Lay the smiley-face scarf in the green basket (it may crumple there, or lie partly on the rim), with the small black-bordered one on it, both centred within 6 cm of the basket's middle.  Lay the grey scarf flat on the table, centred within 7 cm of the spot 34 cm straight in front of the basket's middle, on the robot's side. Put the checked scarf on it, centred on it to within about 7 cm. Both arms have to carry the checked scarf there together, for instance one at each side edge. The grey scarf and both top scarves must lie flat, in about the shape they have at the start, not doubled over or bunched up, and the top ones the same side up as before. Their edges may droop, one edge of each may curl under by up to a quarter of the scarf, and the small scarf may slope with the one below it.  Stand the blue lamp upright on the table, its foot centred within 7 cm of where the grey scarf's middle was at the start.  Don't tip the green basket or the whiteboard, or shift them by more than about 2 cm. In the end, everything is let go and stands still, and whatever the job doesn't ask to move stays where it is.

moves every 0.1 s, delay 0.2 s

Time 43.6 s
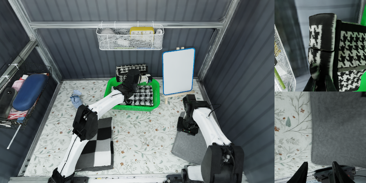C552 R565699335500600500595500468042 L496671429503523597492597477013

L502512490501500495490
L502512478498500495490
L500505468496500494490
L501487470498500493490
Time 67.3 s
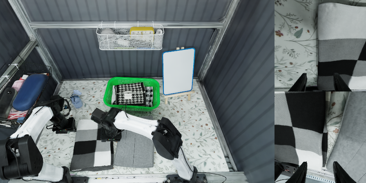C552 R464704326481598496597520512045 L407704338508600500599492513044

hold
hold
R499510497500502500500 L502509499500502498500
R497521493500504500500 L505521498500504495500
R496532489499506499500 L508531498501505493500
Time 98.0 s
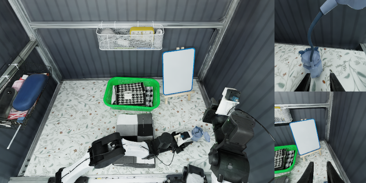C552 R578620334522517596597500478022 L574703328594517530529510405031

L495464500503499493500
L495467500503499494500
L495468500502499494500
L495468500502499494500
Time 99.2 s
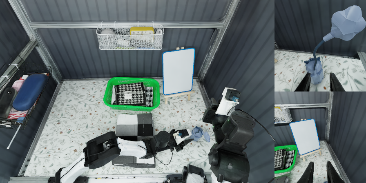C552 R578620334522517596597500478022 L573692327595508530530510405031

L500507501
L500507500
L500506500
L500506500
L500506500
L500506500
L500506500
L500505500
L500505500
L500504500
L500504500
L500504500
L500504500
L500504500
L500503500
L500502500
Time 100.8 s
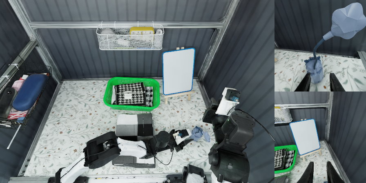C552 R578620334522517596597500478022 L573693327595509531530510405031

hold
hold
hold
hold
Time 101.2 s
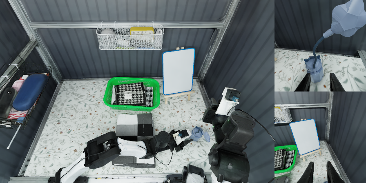C552 R578620334522517596597500478022 L573693327595510530530510405031

hold
hold
hold
hold
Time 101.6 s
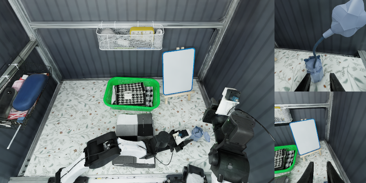C552 R578620334522517596597500478022 L573693327595510530530510405031

done
